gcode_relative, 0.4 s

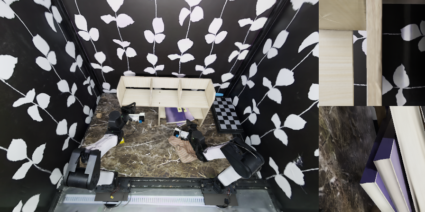R 351 -138 101, 93 24 -28, 34 -24 91, 93. L 414 208 244, 92 -40 -4, -4 1 -100, 12. Camera -113 52 893, 63 -1 -78, 1 -100 2

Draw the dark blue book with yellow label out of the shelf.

T1 G91 G1 X5.5 Y7.9 Z44.2 A-0.1 B-6.7 C-2.8 S92.2
T2 G91 G1 X0.0 Y0.0 Z0.0 A0.0 B0.0 C0.0 S0.0
